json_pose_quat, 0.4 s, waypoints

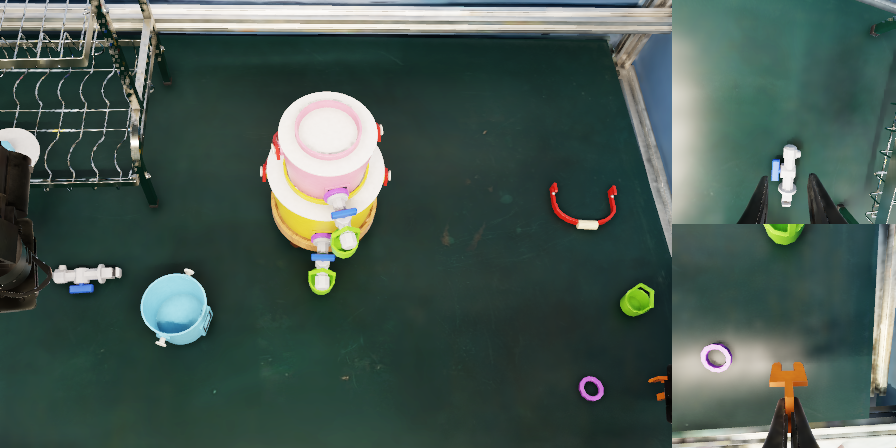R 133 -468 71, 21 -1 -98, -7 -100 -1, 4. L 287 358 116, 22 30 -93, 96 11 26, 28. Camera -4 4 866, 43 -6 -90, -3 -100 5
{"right": {"position": [0.133, -0.468, 0.071], "rotation": [0.001, -0.994, 0.037, -0.105], "gripper": 0.004}, "left": {"position": [0.287, 0.358, 0.116], "rotation": [0.017, -0.641, -0.744, -0.189], "gripper": 0.028}}

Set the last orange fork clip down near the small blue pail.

{"right": {"position": [0.199, -0.396, 0.079], "rotation": [0.023, -0.984, -0.152, -0.096], "gripper": 0.000}, "left": {"position": [0.278, 0.398, 0.119], "rotation": [0.027, -0.588, -0.786, -0.189]}}
